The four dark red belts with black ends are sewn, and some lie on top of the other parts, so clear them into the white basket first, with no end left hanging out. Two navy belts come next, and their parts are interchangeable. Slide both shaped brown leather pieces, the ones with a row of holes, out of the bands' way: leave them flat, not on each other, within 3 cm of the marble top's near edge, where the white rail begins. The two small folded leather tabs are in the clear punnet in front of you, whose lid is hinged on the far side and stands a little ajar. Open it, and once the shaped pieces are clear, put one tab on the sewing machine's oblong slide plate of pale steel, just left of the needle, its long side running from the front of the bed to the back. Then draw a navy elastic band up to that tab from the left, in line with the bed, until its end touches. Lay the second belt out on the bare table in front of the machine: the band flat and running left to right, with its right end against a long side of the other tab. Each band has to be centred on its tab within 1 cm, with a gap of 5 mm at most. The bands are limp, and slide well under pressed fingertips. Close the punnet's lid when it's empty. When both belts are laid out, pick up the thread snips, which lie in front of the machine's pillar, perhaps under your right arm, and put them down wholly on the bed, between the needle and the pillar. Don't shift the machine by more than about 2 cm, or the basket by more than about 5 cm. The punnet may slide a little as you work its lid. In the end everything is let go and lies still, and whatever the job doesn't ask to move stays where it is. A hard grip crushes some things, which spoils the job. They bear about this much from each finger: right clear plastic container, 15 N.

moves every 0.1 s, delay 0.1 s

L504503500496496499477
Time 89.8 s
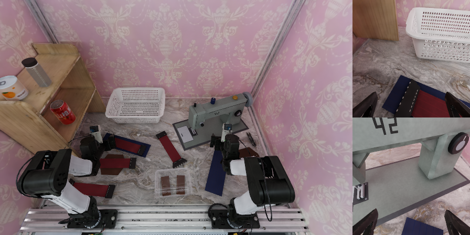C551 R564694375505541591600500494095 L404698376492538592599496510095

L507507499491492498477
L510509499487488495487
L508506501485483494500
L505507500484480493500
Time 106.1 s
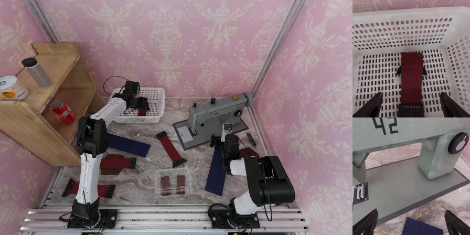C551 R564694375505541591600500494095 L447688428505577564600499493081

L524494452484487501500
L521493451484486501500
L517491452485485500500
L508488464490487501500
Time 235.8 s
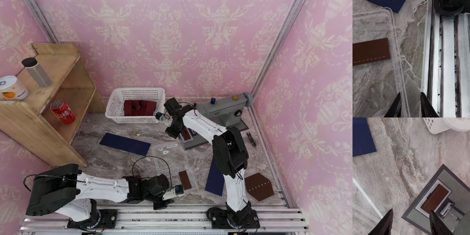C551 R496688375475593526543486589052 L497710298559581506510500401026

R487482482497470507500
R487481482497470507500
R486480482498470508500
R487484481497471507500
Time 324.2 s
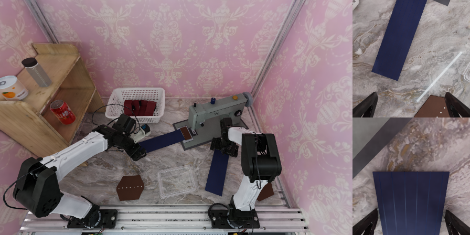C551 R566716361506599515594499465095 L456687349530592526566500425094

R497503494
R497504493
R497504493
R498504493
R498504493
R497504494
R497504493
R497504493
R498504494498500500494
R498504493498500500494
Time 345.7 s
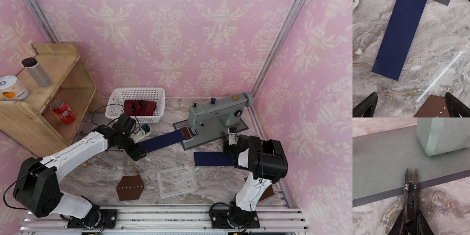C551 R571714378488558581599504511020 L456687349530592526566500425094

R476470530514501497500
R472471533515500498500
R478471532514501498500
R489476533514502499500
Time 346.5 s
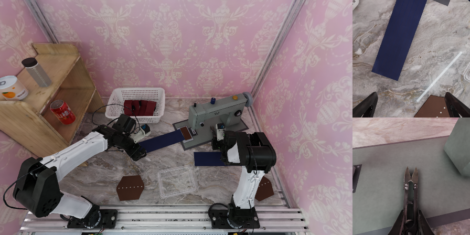C551 R560714387486552584599502515020 L456687349530592526566500425094

R497493519506503500500
R498495518505503499500
R498496516504502500500
R498498514503502500500
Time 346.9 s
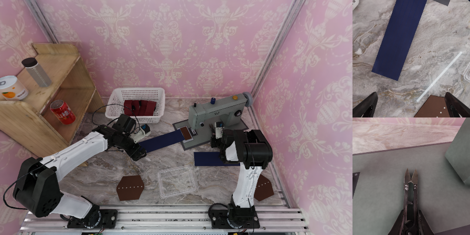C551 R559714391486549586599501515020 L456687349530592526566500425094

R498499513502502500500
R498499510
R499499508
R500498505
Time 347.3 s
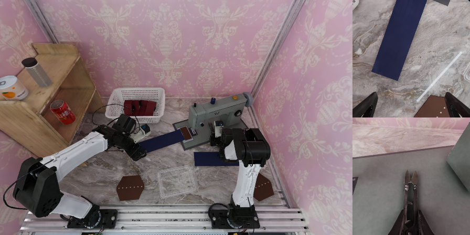C551 R558714393486547587599501516020 L456687349530592526566500425094

R500498505
R500498505
R500498505
R500498504
R501498503
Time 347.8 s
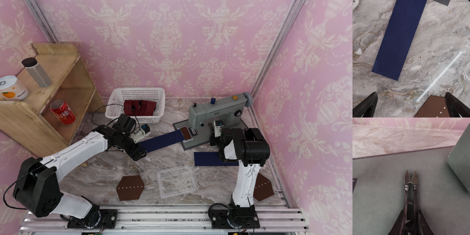C551 R558714394487547587599500514020 L456687349530592526566500425094

R501499502
R501499502
R501499501
hold
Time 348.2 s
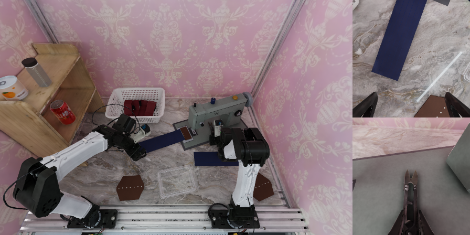C551 R558714394488547587599501514020 L456687349530592526566500425094

hold
R500499500500501500540
R500499500501501500540
R502500500500501499540
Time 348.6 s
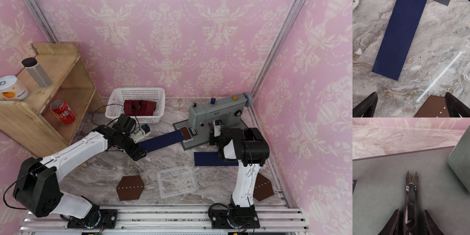C551 R557714394487547587599501515059 L456687349530592526566500425094

R504500499500501499522
R504500499500501499514
R502500499
hold
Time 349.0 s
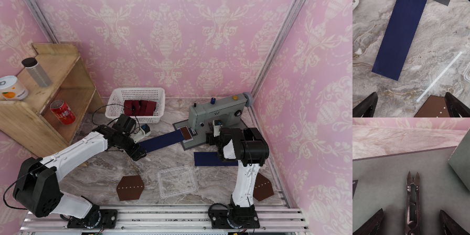C551 R557714394487547587599500514080 L456687349530592526566500425094

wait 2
R503490486
R505479474499501500500
R507473467494506499500
R506469471490511499500
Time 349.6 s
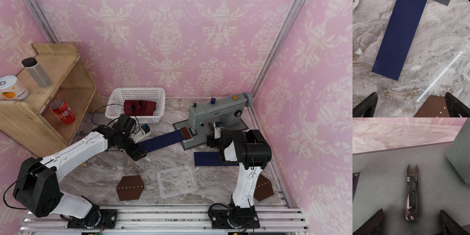C551 R559714385490554583599500512080 L456687349530592526566500425094

R506464477490514499500
R505465475488515499500
R505469469487512500500
R505470467487510500500
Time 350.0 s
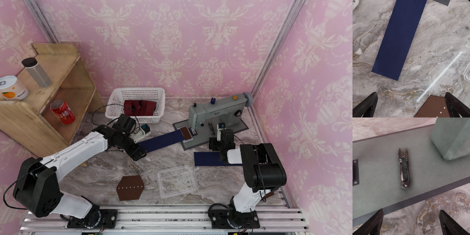C551 R561708374503569573600498497080 L456687349530592526566500425094

R504469470489508501500
R501459465489503502500
R499450459489499503500
R497438456488495504500
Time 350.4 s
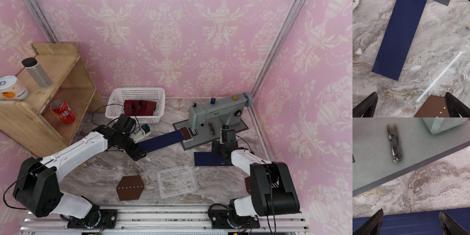C551 R564699359508582557600496491080 L456687349530592526566500425094

R494433456487492505500
R493453471491492504500
R492474482495492504500
R492490492498494503500
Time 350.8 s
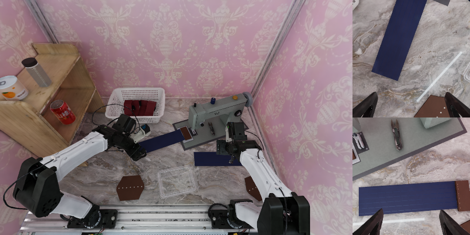C551 R564687349506588547600496494080 L456687349530592526566500425094

R492487503503495503500
R492483511508495503500
R492480516510495503500
R493480516511496503500
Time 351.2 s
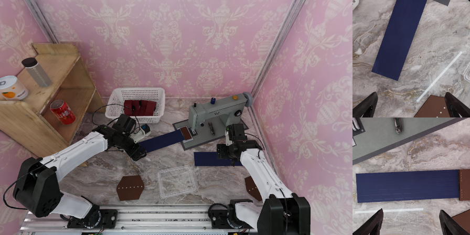C551 R563689346504591542600497496080 L456687349530592526566500425094

R495482515510497502500
R497487511507499501500
R499494507504500501500
R500498503
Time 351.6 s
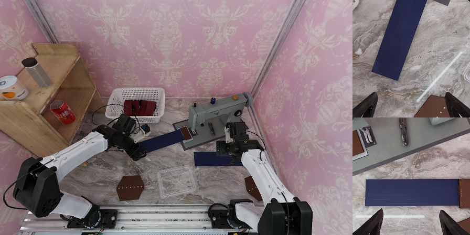C551 R562684350501587550600499499080 L456687349530592526566500425094

hold
R501502499
R501502498
R501502498
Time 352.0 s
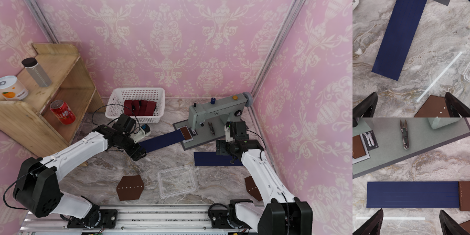C551 R562684350501586550600500499080 L456687349530592526566500425094

R501502498
R501502498
R501502498
R500502498
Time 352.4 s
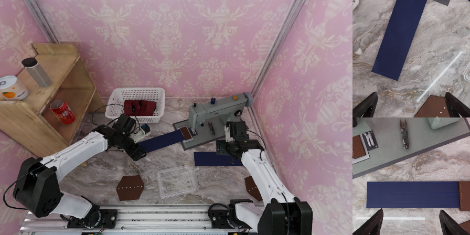C551 R562684350501586550600500499080 L456687349530592526566500425094

R500502498
R500502498
R500502499
R500502499
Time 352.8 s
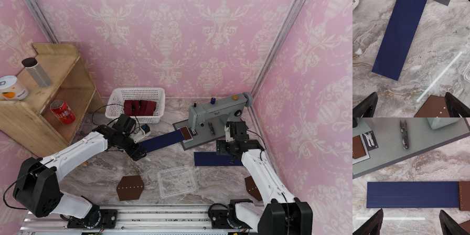C551 R562684350501586551600500499080 L456687349530592526566500425094

R500502499
R500502499
R500502499
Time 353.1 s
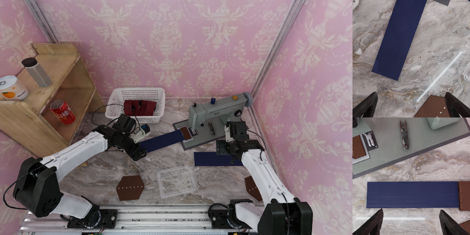C551 R562684350501586551600500499080 L456687349530592526566500425094

R500502499
R500502499
done
